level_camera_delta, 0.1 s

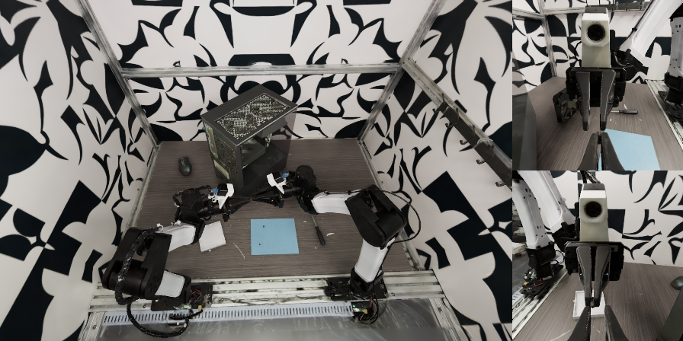R 8 674 386, -97 1 -23, -23 -1 97, 14. L -28 677 371, 97 1 24, 24 0 -97, 5. Camera 887, 1 80 60, 100 -1 0

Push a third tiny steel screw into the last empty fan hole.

R525494527500509500499 L500500500500500500495
